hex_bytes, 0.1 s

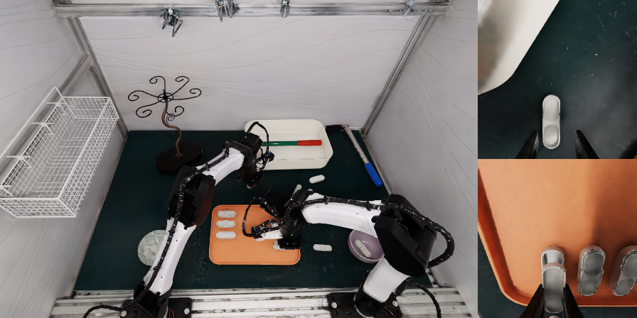R 161 823 335, 0 100 0, 2 0 100, 18. L 67 828 591, 28 94 20, 58 0 -82, 37. Camera 865, 1 76 65, 100 -1 0

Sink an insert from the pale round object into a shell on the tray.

7FF7FD7FA800800800DD9800800800800800800965
